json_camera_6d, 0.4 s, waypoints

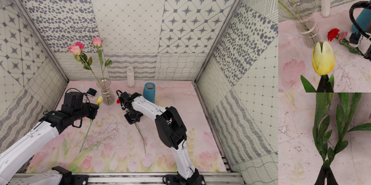R -32 193 819, 0 64 77, 84 -42 35, 6. L -240 84 705, 30 -9 95, 91 32 -26, 2. Camera 800, 1 -63 -77
{"right": {"position": [-0.032, 0.193, 0.819], "rotation": [-0.540, -0.651, 0.533, 0.842, -0.415, 0.345], "gripper": 0.006}, "left": {"position": [-0.240, 0.084, 0.705], "rotation": [0.279, -0.945, -0.174, 0.913, 0.317, -0.257], "gripper": 0.002}}

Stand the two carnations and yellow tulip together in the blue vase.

{"right": {"position": [-0.029, 0.177, 0.794], "rotation": [-0.539, -0.655, 0.529, 0.842, -0.416, 0.343], "gripper": 0.000}, "left": {"position": [-0.240, 0.084, 0.705], "rotation": [0.279, -0.944, -0.174, 0.913, 0.317, -0.257], "gripper": 0.000}}
